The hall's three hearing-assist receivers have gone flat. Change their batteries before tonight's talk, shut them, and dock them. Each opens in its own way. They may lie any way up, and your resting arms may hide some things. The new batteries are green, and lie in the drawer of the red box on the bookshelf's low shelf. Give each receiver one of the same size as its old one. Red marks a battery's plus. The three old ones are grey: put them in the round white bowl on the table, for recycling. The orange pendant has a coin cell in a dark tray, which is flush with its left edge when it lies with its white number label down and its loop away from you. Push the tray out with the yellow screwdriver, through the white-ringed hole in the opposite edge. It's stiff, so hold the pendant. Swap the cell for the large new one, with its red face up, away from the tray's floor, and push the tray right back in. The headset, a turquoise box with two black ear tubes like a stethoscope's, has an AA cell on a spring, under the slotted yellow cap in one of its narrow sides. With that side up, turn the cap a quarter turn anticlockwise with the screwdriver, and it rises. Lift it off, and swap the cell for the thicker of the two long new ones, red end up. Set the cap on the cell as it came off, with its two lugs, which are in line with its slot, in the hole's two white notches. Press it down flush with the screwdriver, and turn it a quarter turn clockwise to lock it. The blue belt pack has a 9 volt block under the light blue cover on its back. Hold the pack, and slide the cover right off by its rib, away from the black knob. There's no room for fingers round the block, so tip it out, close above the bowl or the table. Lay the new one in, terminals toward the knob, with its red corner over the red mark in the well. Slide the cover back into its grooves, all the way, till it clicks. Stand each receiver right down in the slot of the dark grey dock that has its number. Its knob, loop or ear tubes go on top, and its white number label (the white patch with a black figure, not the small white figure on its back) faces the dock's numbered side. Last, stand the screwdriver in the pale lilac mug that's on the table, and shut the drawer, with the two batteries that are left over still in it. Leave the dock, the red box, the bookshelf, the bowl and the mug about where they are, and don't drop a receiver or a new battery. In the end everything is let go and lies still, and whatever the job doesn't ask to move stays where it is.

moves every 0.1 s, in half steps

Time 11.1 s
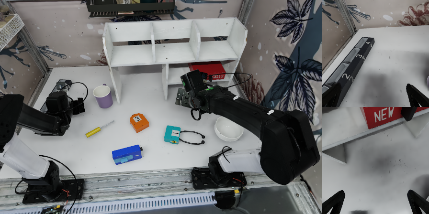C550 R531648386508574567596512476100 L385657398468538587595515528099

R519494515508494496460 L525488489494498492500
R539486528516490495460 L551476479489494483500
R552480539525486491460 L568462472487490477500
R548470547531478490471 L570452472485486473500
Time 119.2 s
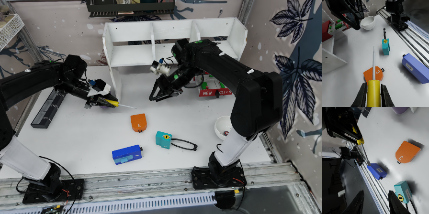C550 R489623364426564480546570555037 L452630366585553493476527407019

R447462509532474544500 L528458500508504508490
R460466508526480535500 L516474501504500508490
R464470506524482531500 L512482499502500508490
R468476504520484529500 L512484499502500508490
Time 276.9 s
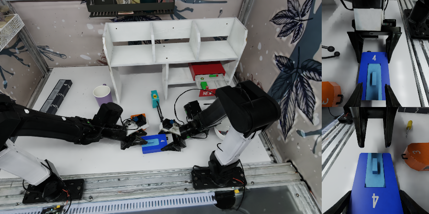C550 R494673349413547487486500599070 L480662347580559512515500401031

hold
hold
L506512500
L514520503498502500500
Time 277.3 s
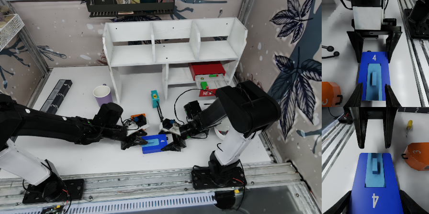C550 R494673349413547487486501599070 L480663347580559512515499401031

L516520505
L516514505
L516506505
L516506505502502496500
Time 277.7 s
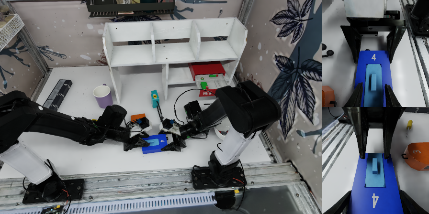C550 R494673349413547487486501599070 L482667347579560510514498401031

L514508505
L514506505
L514508503
L512506503
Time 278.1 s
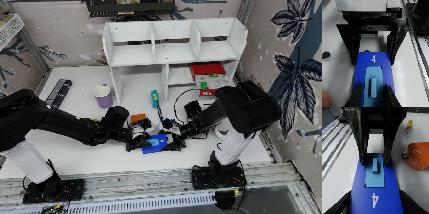C550 R494673349413547487486501599070 L484669347579560510513498401031

L508502502
L504496502
L502496502
hold
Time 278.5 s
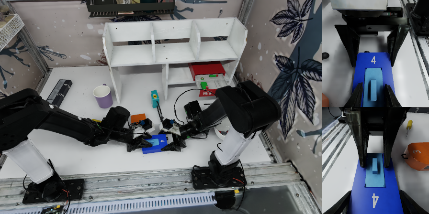C550 R494673349413547487486501599070 L485669347580560510513498401031

hold
hold
hold
hold
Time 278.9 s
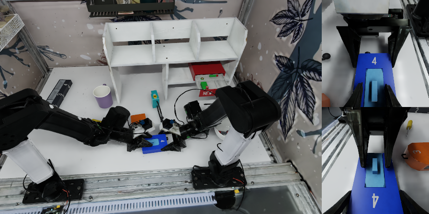C550 R494673349413547487486501599070 L485669348580559510514499401031

hold
L498500500500500500469
L498500500500500500469
L498500500500500500489
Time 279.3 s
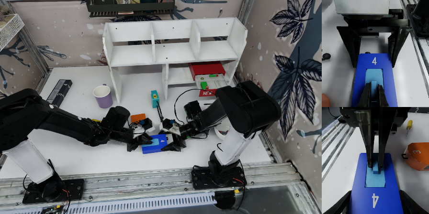C550 R494673349413547487486501599070 L485669348580559510514499401008

L498502498500500500493
L498502500500500500493
L498502500500500500493
L488502499
L478502501
L470502498
L464502494
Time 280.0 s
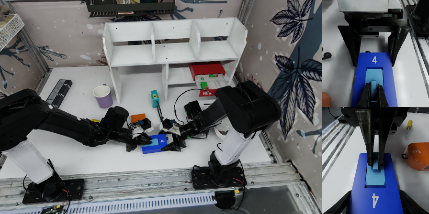C550 R494673349413547487486501599070 L484669347581558511514499401008

L452502493
L444502493
L438500491
L434500490
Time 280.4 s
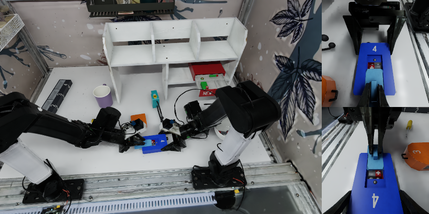C550 R494673349413547487486501599070 L476669347580558511514498401008

L436500491
L444500491
L454500492
L468500492
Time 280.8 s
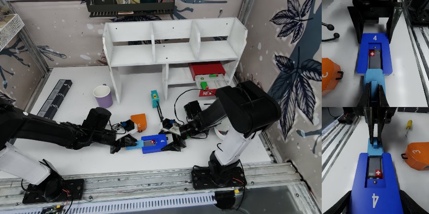C550 R494673349413547487486501599070 L469669346580559511515498401008

L472500494
L474500493
L474502491
L475502487
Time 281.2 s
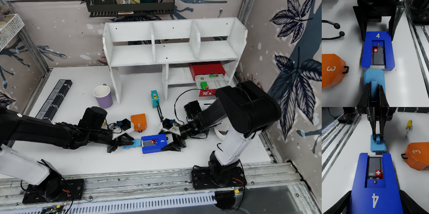C550 R494673349413547487486501599070 L465668347580558513516501401008

L475506481
L473506481496504500493
L479506481496504500493
L485506481494506500493
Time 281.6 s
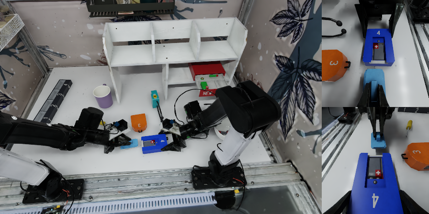C550 R494673349413547487486500599070 L462668346580558514516501401008

L491504483494506500493
L493504484494506500493
L493504486496506500493
L493504486496506500493
